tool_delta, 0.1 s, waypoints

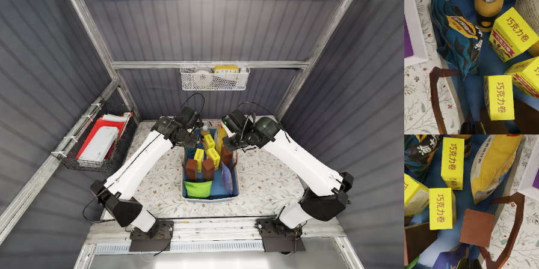R 126 509 361, -14 87 47, 92 -6 39, 0. L -68 519 385, 8 87 49, 96 6 -27, 0. Camera 797, -1 77 63, 100 1 0

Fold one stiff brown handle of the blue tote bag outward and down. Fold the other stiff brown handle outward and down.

R499507543496500504501 L489499537499504498500
